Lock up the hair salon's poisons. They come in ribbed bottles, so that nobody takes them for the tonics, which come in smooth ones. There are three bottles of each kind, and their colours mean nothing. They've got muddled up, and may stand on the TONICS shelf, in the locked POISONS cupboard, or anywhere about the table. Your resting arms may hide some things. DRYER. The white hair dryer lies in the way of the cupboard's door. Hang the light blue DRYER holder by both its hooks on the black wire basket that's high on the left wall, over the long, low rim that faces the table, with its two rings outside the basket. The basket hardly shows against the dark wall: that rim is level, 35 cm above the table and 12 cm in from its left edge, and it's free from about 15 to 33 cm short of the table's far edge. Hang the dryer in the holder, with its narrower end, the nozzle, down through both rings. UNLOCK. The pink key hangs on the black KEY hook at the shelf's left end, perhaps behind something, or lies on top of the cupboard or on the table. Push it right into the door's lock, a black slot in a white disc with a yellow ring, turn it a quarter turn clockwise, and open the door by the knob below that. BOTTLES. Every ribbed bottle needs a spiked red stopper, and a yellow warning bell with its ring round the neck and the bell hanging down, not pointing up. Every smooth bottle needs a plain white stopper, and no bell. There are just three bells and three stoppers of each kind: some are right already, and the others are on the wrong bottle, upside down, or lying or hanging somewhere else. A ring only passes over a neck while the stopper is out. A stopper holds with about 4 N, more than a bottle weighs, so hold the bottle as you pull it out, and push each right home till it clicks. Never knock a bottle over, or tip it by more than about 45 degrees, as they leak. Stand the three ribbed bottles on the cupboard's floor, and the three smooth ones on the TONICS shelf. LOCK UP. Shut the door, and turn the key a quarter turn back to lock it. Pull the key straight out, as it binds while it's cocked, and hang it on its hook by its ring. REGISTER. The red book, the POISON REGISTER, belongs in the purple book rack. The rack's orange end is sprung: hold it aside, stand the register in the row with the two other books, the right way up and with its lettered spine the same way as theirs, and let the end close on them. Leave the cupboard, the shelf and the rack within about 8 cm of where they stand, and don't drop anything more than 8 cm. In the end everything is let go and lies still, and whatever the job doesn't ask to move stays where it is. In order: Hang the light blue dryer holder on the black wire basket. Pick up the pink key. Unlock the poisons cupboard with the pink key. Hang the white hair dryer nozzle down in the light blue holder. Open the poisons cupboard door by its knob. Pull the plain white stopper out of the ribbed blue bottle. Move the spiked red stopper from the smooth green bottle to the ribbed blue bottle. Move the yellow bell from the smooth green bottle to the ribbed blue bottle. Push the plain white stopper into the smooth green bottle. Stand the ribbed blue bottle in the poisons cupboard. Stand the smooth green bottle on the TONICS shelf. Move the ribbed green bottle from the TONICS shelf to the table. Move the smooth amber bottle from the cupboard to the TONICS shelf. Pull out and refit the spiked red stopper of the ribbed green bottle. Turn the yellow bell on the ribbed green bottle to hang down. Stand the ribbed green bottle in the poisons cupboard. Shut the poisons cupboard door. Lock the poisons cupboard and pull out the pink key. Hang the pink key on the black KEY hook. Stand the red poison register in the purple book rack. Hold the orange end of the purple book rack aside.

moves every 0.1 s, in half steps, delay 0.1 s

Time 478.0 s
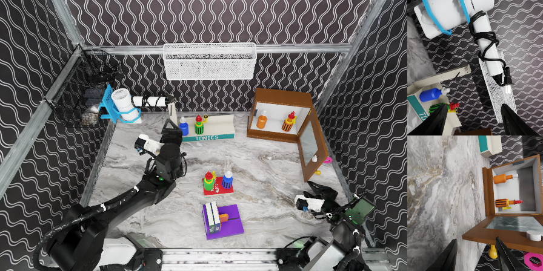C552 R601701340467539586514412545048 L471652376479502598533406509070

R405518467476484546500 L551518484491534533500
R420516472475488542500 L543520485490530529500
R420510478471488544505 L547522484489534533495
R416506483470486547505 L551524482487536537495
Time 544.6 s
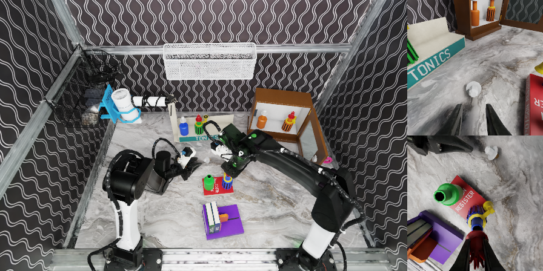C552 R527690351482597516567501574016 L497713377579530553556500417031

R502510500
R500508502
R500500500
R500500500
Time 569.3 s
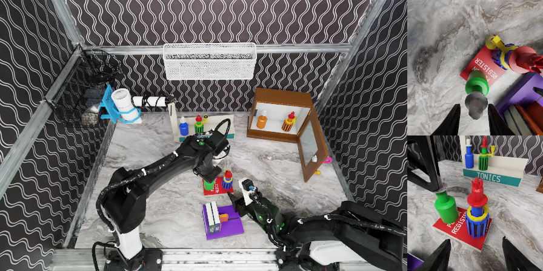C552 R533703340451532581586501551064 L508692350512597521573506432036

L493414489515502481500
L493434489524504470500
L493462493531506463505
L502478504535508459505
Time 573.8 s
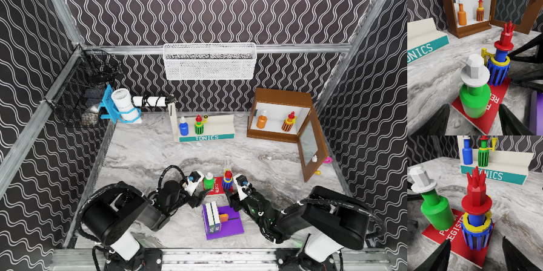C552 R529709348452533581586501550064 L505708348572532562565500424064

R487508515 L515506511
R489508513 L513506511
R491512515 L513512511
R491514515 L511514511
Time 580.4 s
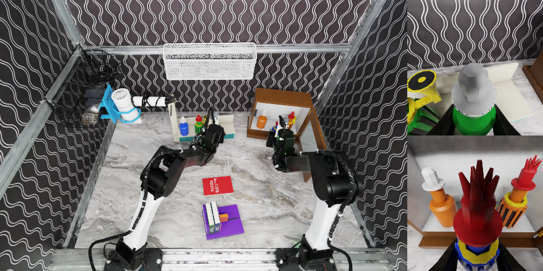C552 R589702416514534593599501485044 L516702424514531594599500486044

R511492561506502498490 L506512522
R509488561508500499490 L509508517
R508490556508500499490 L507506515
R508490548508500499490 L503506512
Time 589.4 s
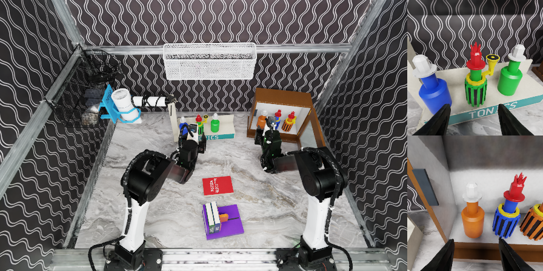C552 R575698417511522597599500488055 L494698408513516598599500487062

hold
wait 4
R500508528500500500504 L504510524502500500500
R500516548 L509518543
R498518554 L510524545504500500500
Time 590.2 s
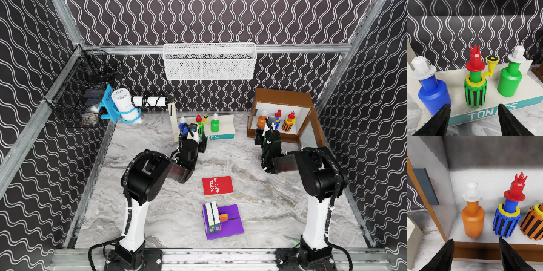C552 R575697419511520597599501489058 L496695411513512598599499487062

R500538552 L505550540
R505550544494502498500 L499558534494500504500
R503548544494502498500 L497548534
R503540534494500498500 L496538528
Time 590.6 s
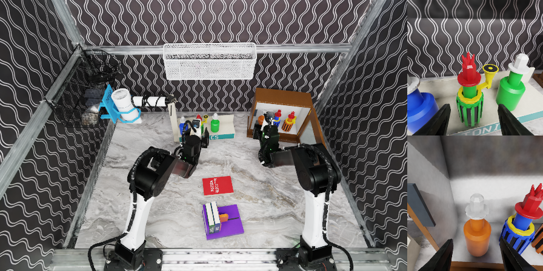C552 R574699426511519597599501488058 L498697417513511598599498487062

R504536530 L498540522496500504500
R504534526 L495548518494500506500
R504536528 L495552518493500507500
R504540526494500498500 L493552519491500507500
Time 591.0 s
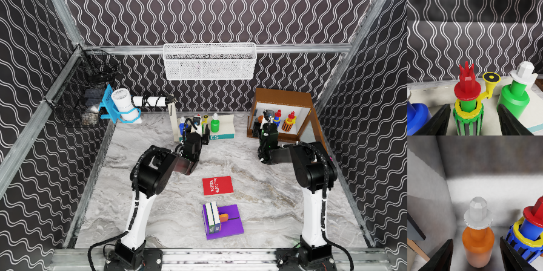C552 R575699430511519598599502489058 L499697420513509599599498487062

R504540526494500498500 L494548521493500507500
R504538526 L494548521493500507500
R504536520 L493550513493500507500
R503534514 L493552507491502507500
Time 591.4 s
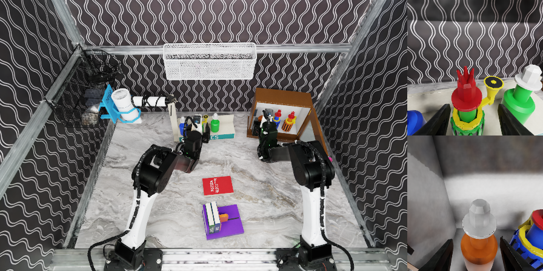C552 R575700432511519598599501489058 L499697423513509599599498487062

R503534510 L492550503491502507500
R503534508 L492548503493500507500
R503532508 L492546503493500507500
R504528506 L492546503493500507500
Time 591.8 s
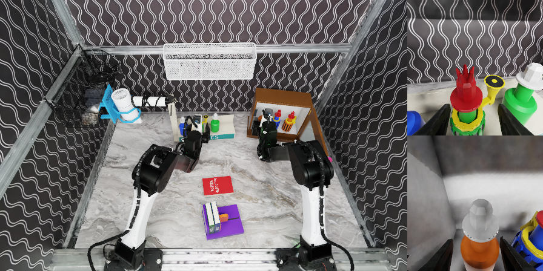C552 R575703433511521597599501489058 L499699423514511598599498486062

R502518504 L492540503494500504500
R502504504 L494524502
R500496502 L498506500
R500496500 L502496500
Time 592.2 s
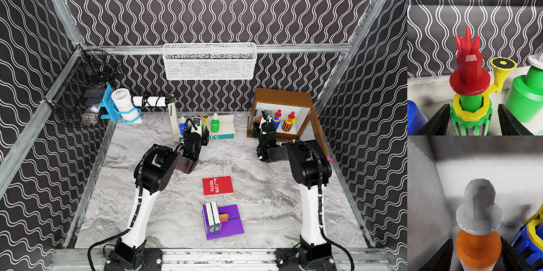C552 R575705433511522597599500489058 L497704423513514598599500487062

L502494500
L502494500
L502494500
L502496500
L502494500
L502494500
L502494500
L502494500
L502496500
L500496500
hold
R500498500500500500477 L500498500500500500473
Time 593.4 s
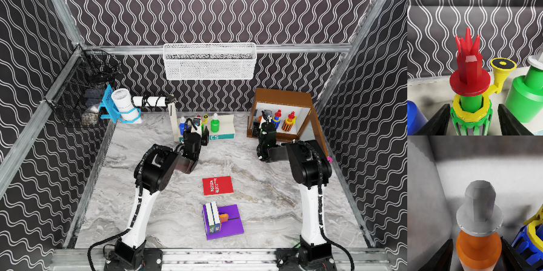C552 R575705433511522597599500489058 L498703423513513598599500487062

R500498500500500500477 L500498500500500500473
R500498500500500500488 L500500500500500500486
R500498500500502500493 L500500500500500500493
R500498500500502500493 L500500500500500500492
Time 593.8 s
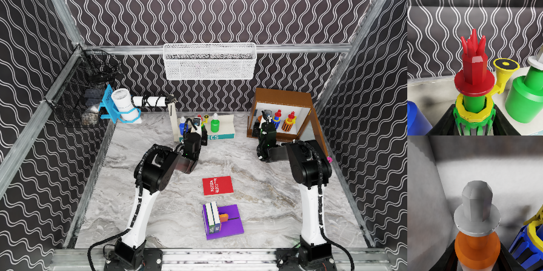C552 R575705433511522597599500489044 L498703423513513598599500487044

R500498500500502500493 L500500500500500500492
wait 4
R499484482 L499484482
R497468464 L495468464
R497466436 L489468437
R491464418 L485466417
R486462427 L492464422
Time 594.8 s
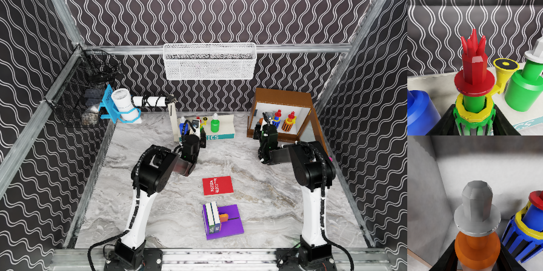C552 R575704423511526596599498489044 L495703414514516598599501486044

R465460439508496503490 L501466434506508498490
R446458448510492505490 L506466445506514496490
R440454455512490505490 L508460453510516495490
R429446466517488507490 L517452465511524493490
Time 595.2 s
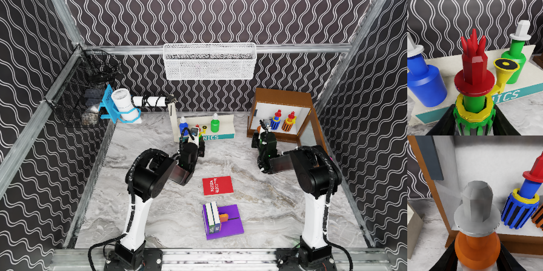C552 R569706415507529595600497493044 L495706406517521596598502482044

R424442474519488507490 L524446474515530493490
R418442476517486509490 L528450476515534493490
R442448483515490507490 L523452482513526493490
R442448483515490507490 L517454483513526493490
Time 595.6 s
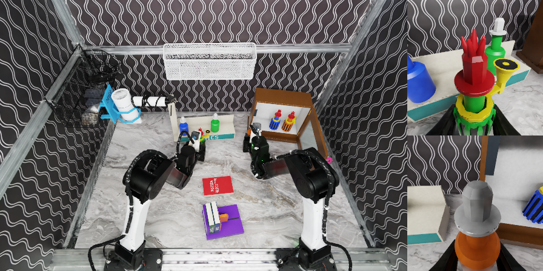C552 R555704410498528596600497503044 L499706402533520592594501467044

R438452481513490507490 L517454483513528493490
R424454476513488507490 L518456478513532493490
R436454481513490507490 L515454483514526495490
R435456493513488509490 L520456478514532495490
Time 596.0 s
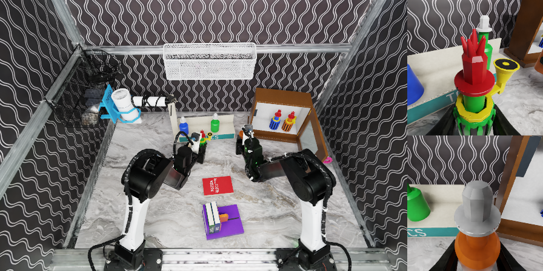C552 R545704407491527596599497510044 L501707400543520588590499456044

R435456509511490509490 L528458474514538495490
R445456514511492509490 L522460476514534495490
R455470542511494507490 L524464472514538495490
R471496561504496506490 L530470468512544495490
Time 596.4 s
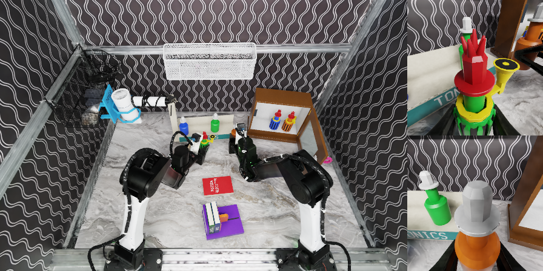C552 R536698410486522597599499514044 L505706397559518579580499441044

R480514578 L522472472512536495490
R484516574 L516474479510524495490
R492508555 L509476485510512497490
R489504543 L505478492508508497490
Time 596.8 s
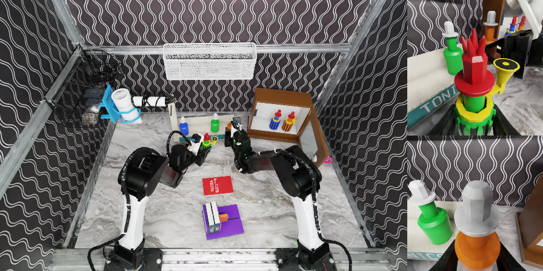C552 R535701420487523597599500513044 L507705395567517572574498432044

R487504537 L502480494508504497490
R487506537 L502480496508504497490
R491506533 L500480496508502497490
R494504523 L498486498
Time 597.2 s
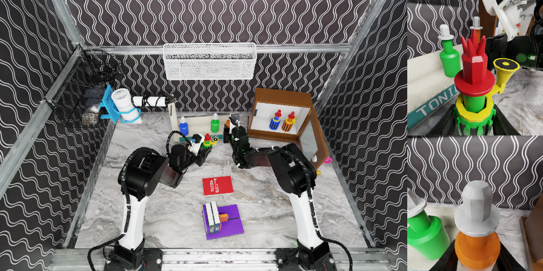C552 R534702425487523596599500514044 L508704394569515571572499431044

R495504514 L496490498
R495506510 L496492500
R495510510 L498492500
R495510512506498502490 L498494500
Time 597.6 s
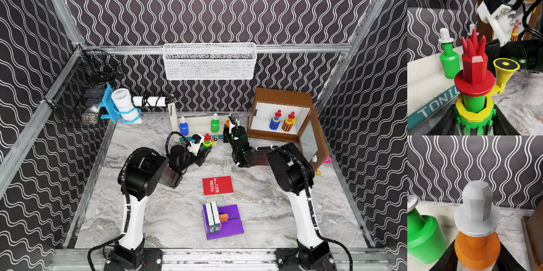C552 R534705425487525596599500514044 L507703394569514571572500430044

R495508512506498504490 L500494502
R495506510506498502490 L500492502
R497506508 L500492502
R496506506 L500494502
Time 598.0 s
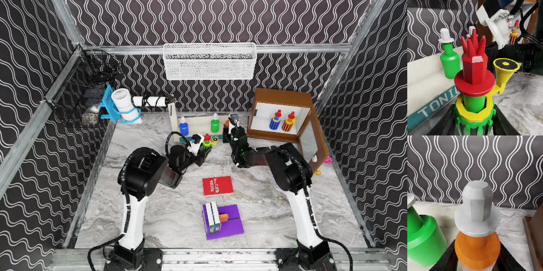C552 R533705426486522596599500514044 L507703394569514571572500430044

R496506506
R498506506
R498506504
R500506502
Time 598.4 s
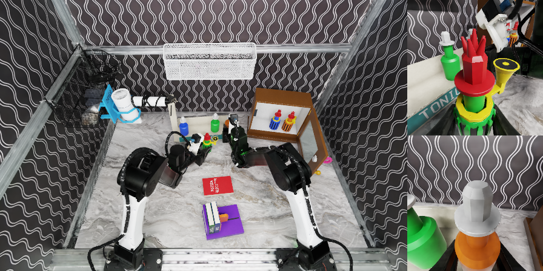C552 R533705427486521597599500514044 L507702394569513571572500430044

R500508500
R500506500
R500506500
R500506500
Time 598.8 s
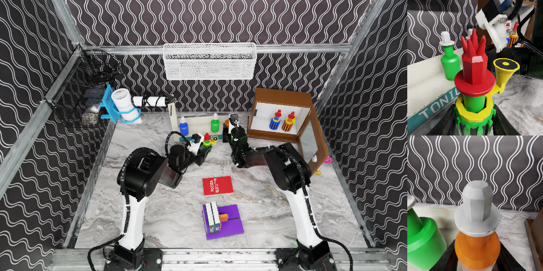C552 R533705427485520597599500515044 L507702394569514571572500431044

R500508498
R500506498
R500506498
R500506498
R500506498
R500506498
R500506498
R500506498
R502506498
R500506498
R500506498
R500506498
R500506498
R500506498
R500506498
R500506498
R502504498498500500520
R504500496498500500520
R500498496498498500514
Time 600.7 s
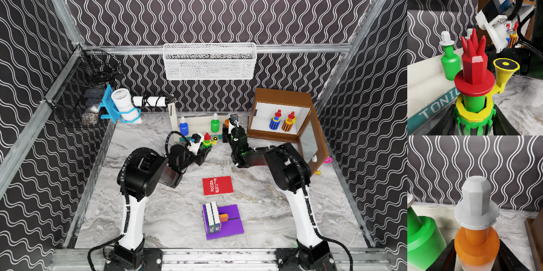C552 R533707427486523596599499515062 L507702394569513571572500431044

R494484494
R493474485506498504500
R496468472508498505500
R499458464510500505500
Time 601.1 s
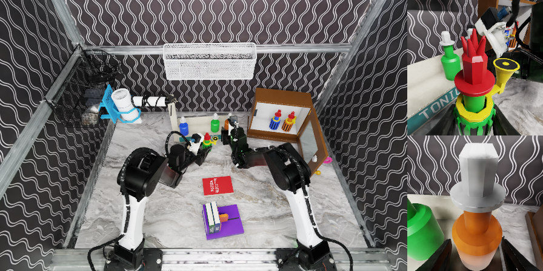C552 R534711425486527595599498515062 L507702394569513571572500431044

R495440460513498507500
R492434454513498507500
R494428452513498507500
R506412445515498507500
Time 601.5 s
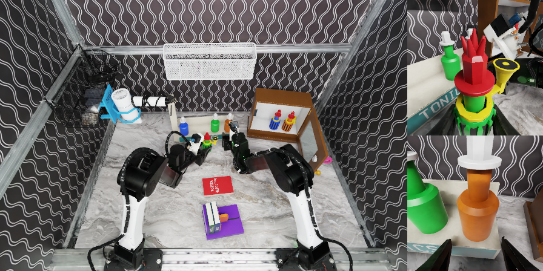C552 R534713417484531594598497517062 L507702394569513571572500431044

R515390441517498507500
R516380451519498509500
R523380464514486503500
R528394472506474494500
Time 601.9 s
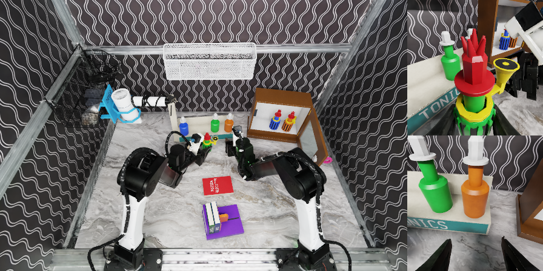C552 R537705408483531593598497519062 L507702394569513571572500431044

R538410471495464486500
R546416472491460483500
R541426467488454481500
R533438457484450479500
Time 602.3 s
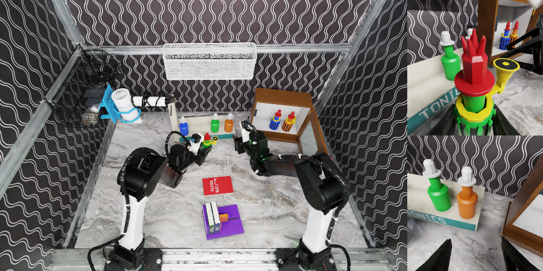C552 R547696404472540587594491534062 L507702394569513571572500431044

R528444454482448477500
R529438456482446477500
R521432462488450481500 L530504498500508500490
R515434463493454485500 L560508495500518500490
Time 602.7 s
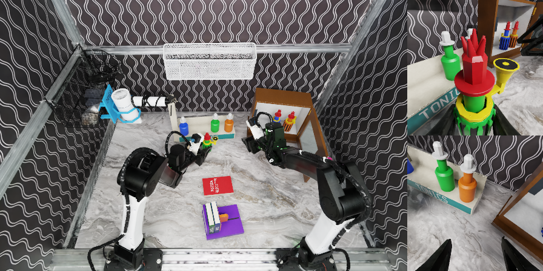C552 R555693399461556573583487554062 L507702395569513571572500431044

R511442461493458485500 L586514493500526500490
R502450470497468490500 L575522484496524502490
R504446476499470492500 L580528476494528504490
R504444478499470492500 L582528477494528504490
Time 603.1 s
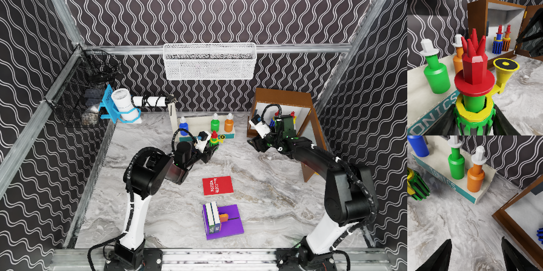C552 R557692395455565561572487568062 L518702395575511565565500424044

R509438481499468490500 L595526482496532504490
R505446488504474494500 L574526478496526504490
R501462484499474492496 L576530474496528504490
R498478480493472491500 L580532476494530504490
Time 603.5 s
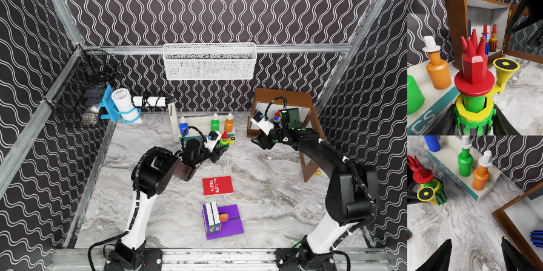C552 R559686393452570553563486576061 L529702395582511556556501417044

R501476484491468489500 L595530480496534504490
R501474490497476492500 L574528476496528504490
R497480484495474490495 L576532470496528504490
R493484483493472491495 L574540472494528506490
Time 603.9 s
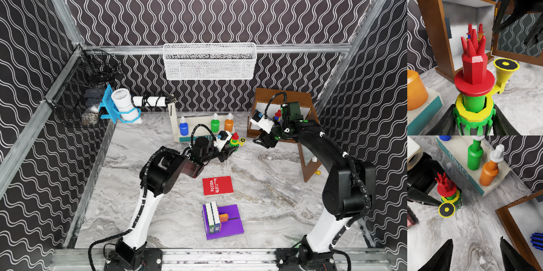C552 R560686392451576543553487583057 L541704395588511546546501411044

R489482489491470491500 L578542478494528504490
R491482491496476494500 L558538475494524504490
R485488485491470491495 L536546475494518504490
R479492484489466487495 L520552478496512504490
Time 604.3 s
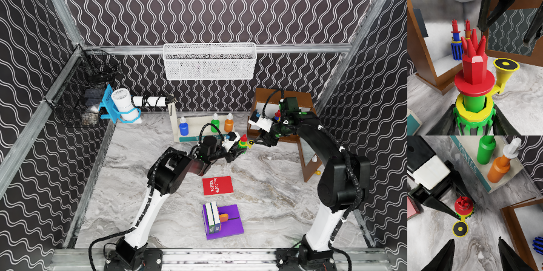C552 R560687391452582532543490590052 L550707394592511537537500407044

R481488489491470491500 L515546483496508504490
R479494484489472489494 L513544483498508504490
R480496480489472489494 L513534483500508502490
R481494485491474489500 L513530485502508500490
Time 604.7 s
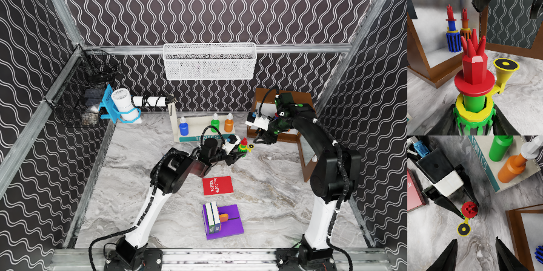C552 R557687392453586519528494596045 L550713394592514536536499407044

R485496485493478489500 L513530485502506500490
R487498485491478487494 L513520485502506500490
R487496487491476487494 L513510485504506498490
R483498489491474487500 L511508485502506500490
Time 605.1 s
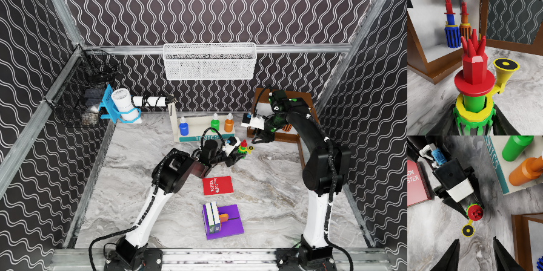C552 R555688392456589512519496598039 L550715394592514536536499407044

R487500483489476487500 L511508485502506500490
R492496481491482491500 L513508485502506500490
R498492480496490494500 L513508485502506500490
R501488482498494496500 L511508485502506500490
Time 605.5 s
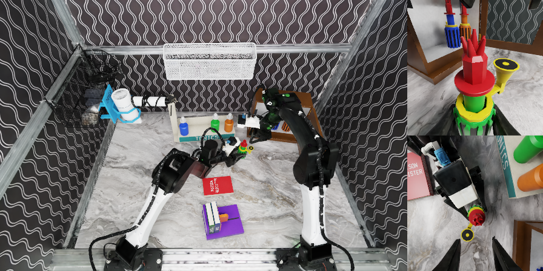C552 R554690391460592503511501599039 L551715393593514535535500406044

R499486488 L509508487
R499484492 L503508492
R498484496 L502508496
R496484498 L500508498
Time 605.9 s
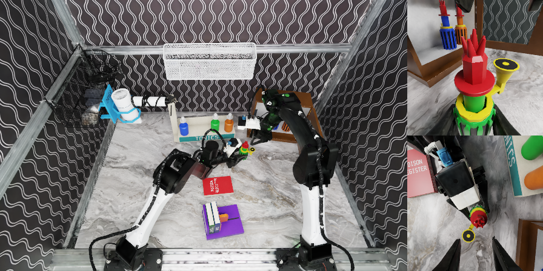C552 R554690390461592502509502600039 L551715392593513533534500406044

R496486500 L498508498
R498488500 L498508498
R500488502 L498508498
R500488502 L498506498
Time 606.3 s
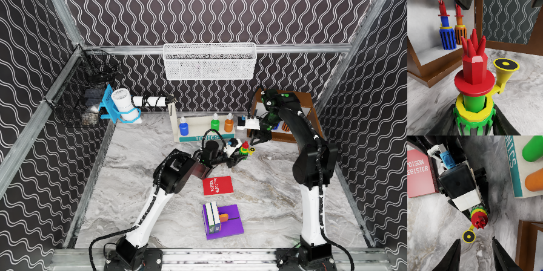C552 R554690390461592502509502600039 L551715392593513533533501406044

R500488502 L498508498
R500488502 L498506498
R500490502 L498506498
R500494500 L498506498
L498508498
L498506498
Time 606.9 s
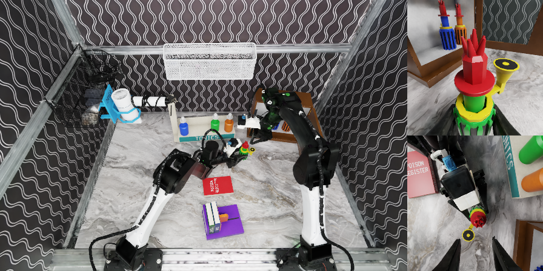C552 R554688390461592503509500600039 L551715392593513533533501406044

R500504500 L498506498
R500506500 L498506498
R500506500 L498506498
R500506500 L498506498
R500506500 L498506498
R500506500 L500506498
R500506500 L500506498
R500506500 L498506498
R492522501498504498500 L498516498496500502490
R486536503498508496500 L500522498492500505490
R482540503500510494500 L500528496491500507490
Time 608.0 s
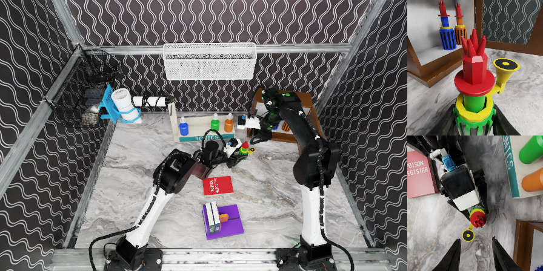C552 R553691389462592502510502600039 L551715392593513533533501406044

R481526510504510496500 L500532496491500507490
R485514513508508497500 L498532496491500507490
R489504515508506499500 L500532496491500507490
R493504513508504499500 L500532496491500507490
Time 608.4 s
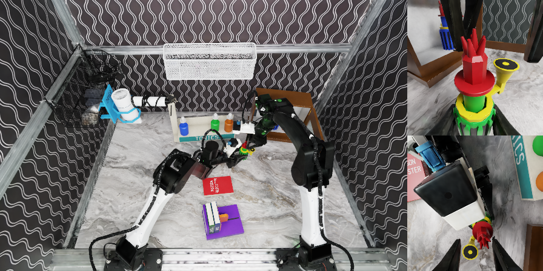C552 R550698390464593502513503599039 L551715392593513533533501406044

R491502511506504500500 L500532496491500507490
R491506507 L498532496491500507490
R490506505 L500532496491500507490
R492506505 L498532496491500507490
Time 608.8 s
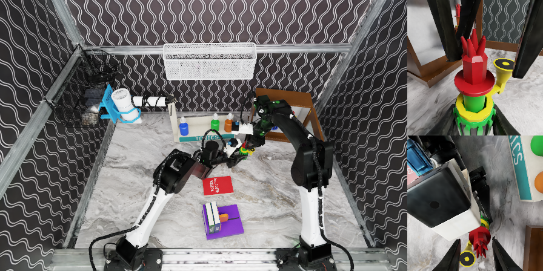C552 R549699390465593503513502599039 L551715392593513533533501406044

R496500504 L498530496491500507490
R496494504 L500530496491500507490
R498494502 L500528498491500507490
R498494502 L498528498493500507490
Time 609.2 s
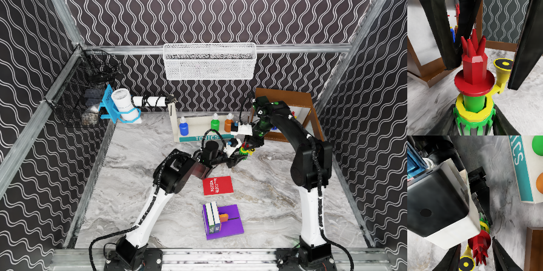C552 R549700391465593504514501599039 L551715392593513533533501406044

R498494502 L500528498492500505490
R498492502 L498528496492500505490
R498492500 L498526498492500505490
R500492500 L498528496492500505490
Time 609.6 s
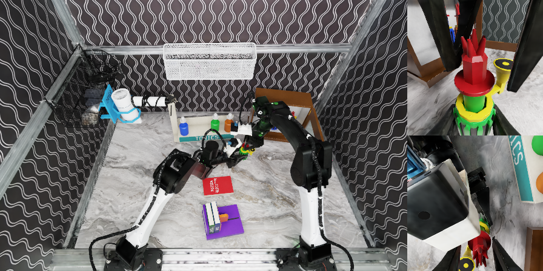C552 R549700391465593504514501599039 L552715392593513533533500406044

R500494500 L498528496493500507490
L498528496493500507490
L498528496492500505490
R500504500 L498526498492500505490
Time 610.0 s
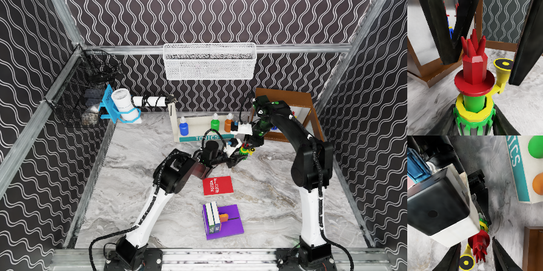C552 R549699391464593505514500599039 L552715392593513533533500406044

R500504500 L498526498492500505490
L498528498492500505490
L498526498492500505490
L498526498492500505490
L498528496492500505490
L498528496492500505490
L500526496492500505490
L498528498493500507490
L498528496493500507490
L498528496492500505490
L498526496492500505490
R500502500500500500462 L498526498492500505490
R500504500500500500462 L498528496493500507490
R500504500500500500485 L498528496492500505490
R502504498498500500486 L498526498492500505490
